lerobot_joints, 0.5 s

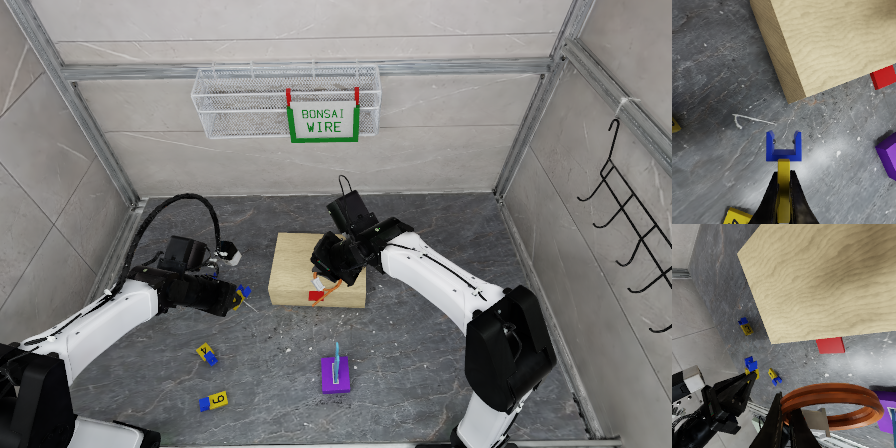R joints 34 98 82 -40 -18 65, 342 -20 192, 28 54 -79, -34 -71 -61, 7. L joints -14 82 52 -34 17 4, 311 171 118, 34 -40 -85, -41 -88 24, 7. Camera -129 -58 885, 65 0 -76, -1 -100 -1
{"right_j1.pos": 33.5, "right_j2.pos": 97.9, "right_j3.pos": 81.8, "right_j4.pos": -40.0, "right_j5.pos": -17.6, "right_j6.pos": 64.6, "right_grip.pos": 8, "left_j1.pos": -14.4, "left_j2.pos": 81.7, "left_j3.pos": 52.3, "left_j4.pos": -33.9, "left_j5.pos": 17.1, "left_j6.pos": 3.5, "left_grip.pos": 8}

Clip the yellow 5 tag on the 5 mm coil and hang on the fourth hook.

{"right_j1.pos": 33.5, "right_j2.pos": 97.9, "right_j3.pos": 81.8, "right_j4.pos": -40.0, "right_j5.pos": -17.6, "right_j6.pos": 64.6, "right_grip.pos": 0, "left_j1.pos": -16.8, "left_j2.pos": 88.7, "left_j3.pos": 61.9, "left_j4.pos": -45.6, "left_j5.pos": 43.4, "left_j6.pos": 8.5, "left_grip.pos": 0}
